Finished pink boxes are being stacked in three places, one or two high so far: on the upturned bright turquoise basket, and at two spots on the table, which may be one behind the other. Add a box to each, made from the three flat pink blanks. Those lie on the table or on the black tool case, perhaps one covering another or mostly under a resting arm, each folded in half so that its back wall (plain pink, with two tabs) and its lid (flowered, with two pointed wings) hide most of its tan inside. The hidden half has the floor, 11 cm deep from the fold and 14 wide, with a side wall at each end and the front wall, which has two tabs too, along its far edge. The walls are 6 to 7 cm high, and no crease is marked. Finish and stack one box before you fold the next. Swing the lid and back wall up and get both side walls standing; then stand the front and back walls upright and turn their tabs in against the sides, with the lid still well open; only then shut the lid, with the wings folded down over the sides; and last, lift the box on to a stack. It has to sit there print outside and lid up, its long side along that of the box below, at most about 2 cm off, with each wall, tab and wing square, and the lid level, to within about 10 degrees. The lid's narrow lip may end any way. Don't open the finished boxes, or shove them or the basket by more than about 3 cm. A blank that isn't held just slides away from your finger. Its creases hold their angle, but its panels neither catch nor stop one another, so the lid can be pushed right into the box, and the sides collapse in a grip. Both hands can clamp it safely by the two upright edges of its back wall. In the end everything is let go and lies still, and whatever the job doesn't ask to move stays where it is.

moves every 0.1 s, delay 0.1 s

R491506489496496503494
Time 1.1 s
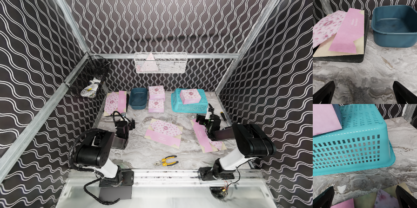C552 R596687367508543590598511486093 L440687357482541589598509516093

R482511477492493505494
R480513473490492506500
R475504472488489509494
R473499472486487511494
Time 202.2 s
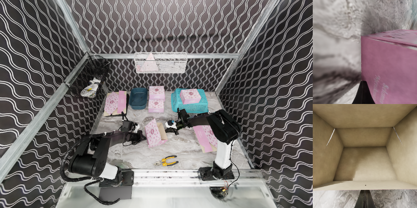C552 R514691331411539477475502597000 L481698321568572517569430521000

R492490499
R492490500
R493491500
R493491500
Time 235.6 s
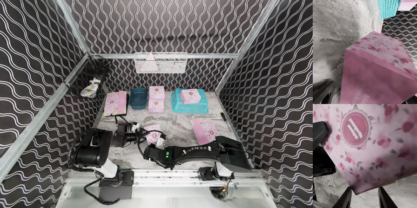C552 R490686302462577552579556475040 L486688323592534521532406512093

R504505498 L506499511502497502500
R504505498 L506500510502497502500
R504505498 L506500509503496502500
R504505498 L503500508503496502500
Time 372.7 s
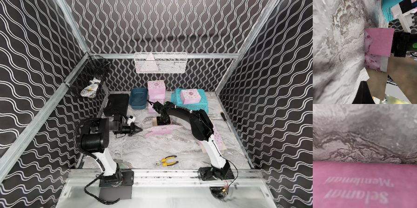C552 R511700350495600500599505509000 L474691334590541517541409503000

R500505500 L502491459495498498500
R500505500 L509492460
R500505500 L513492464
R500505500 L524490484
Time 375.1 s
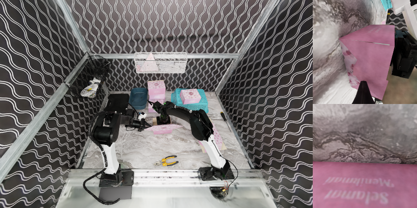C552 R511700350495600500600505509000 L490692341592538500538408502000

R501505500 L478483468502489498500
R501505500 L490475464504490496500
R501505500 L496471468505490495500
R501505500 L499473476504491495500
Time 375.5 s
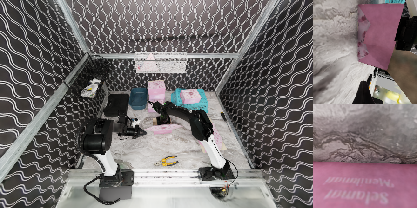C552 R511700350495600500600505509000 L482689326592537510536407508000

R501505500 L502470478504492494500
R501505500 L503466479503492492500
R501505500 L504468483503493492500
R501505500 L505461490502495491500
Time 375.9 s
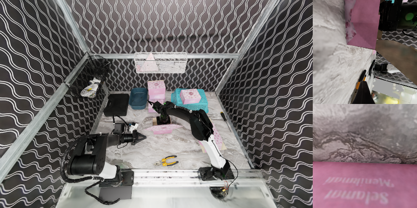C552 R511700350495600500600505509000 L483683317593532517531405508000

R501505500 L507455498502497491500
R501505500 L507456500501499491500
R501505500 L504471506500500494500
R501505500 L501489512498500496500
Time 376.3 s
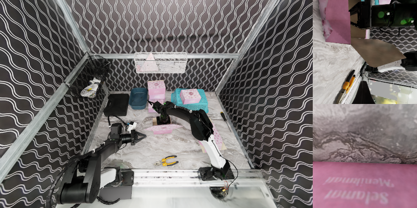C552 R511700350495600500600505509000 L484671316595523522523403505000

R501505500 L497497515497501498500
R501505500 L494495516
R501505500 L493491518503504500500
R501505500 L493492519503506500500
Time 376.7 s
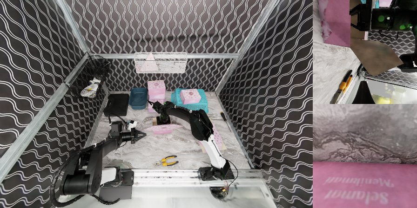C552 R511700350495600500600505509000 L483672319595522520521403509000

R501505500 L497494521502507500500
R501505500 L500496520501507500500
R501505500 L505496520501507500500
R501505500 L509494523501508500500
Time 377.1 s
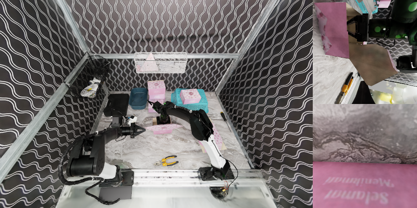C552 R511700350495600500600505509000 L482671327596522515521403506000

R501505500 L515494521501509499500
R501505500 L521494516501510499500
R501505500 L517495508500507499500
R501505500 L515494506500505500500
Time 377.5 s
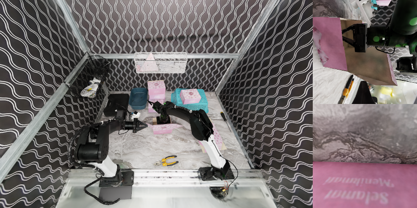C552 R511700350495600500600505509000 L486671334597522507522402504000

R501505500 L513493508500503500500
R501505500 L514492510
R501505500 L514493511
R501505500 L510494510500501500500
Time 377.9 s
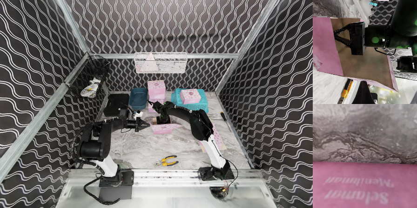C552 R511700350495600500600505509000 L490671335598521503521402503000

R501505500 L509495508
R501505500 L509496505
R501505500 L510495503
R501505500 L508497500
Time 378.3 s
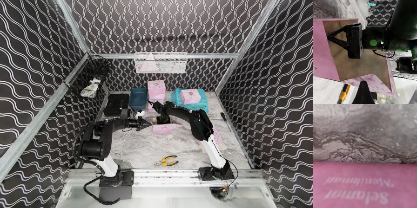C552 R511700350495600500600505509000 L492670336598520503520402502000

R501505500 L506499497
R501505500 L504499498
R501505499 L503497500
R501505500 L503495502
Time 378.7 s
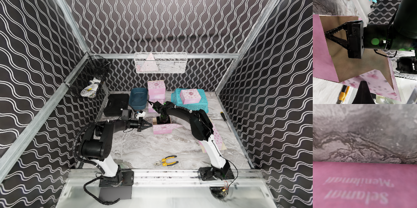C552 R511700350495600500600505509000 L493671335598520502520402504000

R501505500 L502495502
R501505500 L502495502
R501505500 L502495501
R501505500 L502495501
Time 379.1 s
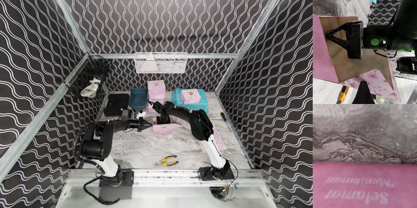C552 R511700350495600500600505509000 L493671335598520502520402504000

R501505500 L501496501
R501505500 L500498501
R501505500
R501505500
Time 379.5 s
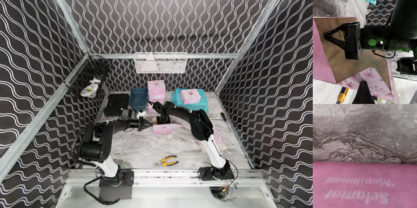C552 R511700350495600500600505509000 L494670335598521503521402503000

R501505500
R501505500
R503493498
R506480495
R506469496
R505457497
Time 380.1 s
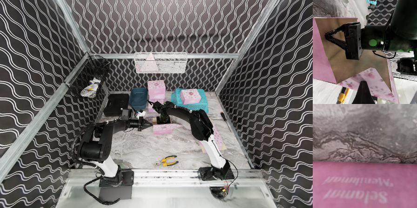C552 R512700349496600499600504508000 L494670335598522503522402503000

R502443498501500504500
R501434498501500507500
R504431495501500507500
R503439495501500507500
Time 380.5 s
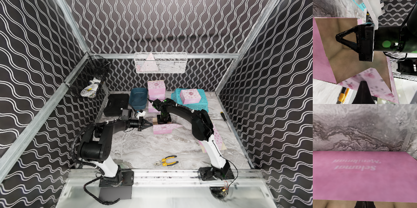C552 R513692349498600498600502508000 L494670335598522503522402503000

R509442503500500514500
R518447511499500521500
R519453513499499521500
R523460509500499525500 L494501506499500503500
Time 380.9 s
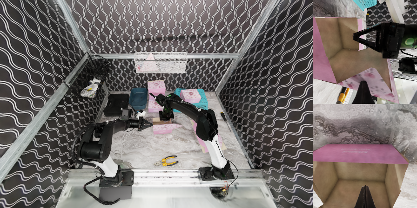C552 R517681351491600497599509506000 L494670335598522503522402503000

R521468502500497528500 L486502511499499507500
R523473495500496532500 L482499522500499510500
R522471499503496535500 L478503528498498512500
R522469504505497537500 L488504525494498518500
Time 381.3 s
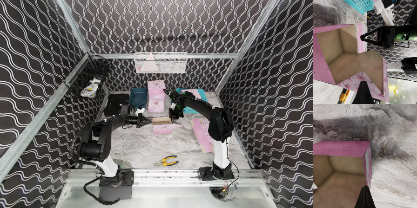C552 R531679351474596492596526500000 L491666341596526505526404499000

R521468505507496538500 L500502521492499523500
R519468504507495538500 L509496515491499527500
R520469502507495538500 L514493512491499529500
R514470495508496537500 L517504507489497530500
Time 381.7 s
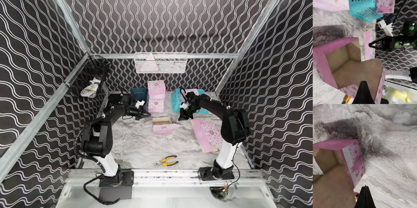C552 R544678351448585493586551494000 L492659350589544507545410497000

R509471487509497536500 L516516506487495531500
R506471478510498536500 L516525502487494532500
R504469476511499536500 L515528502487493533500
R503468471512500535500 L512528500489493532500
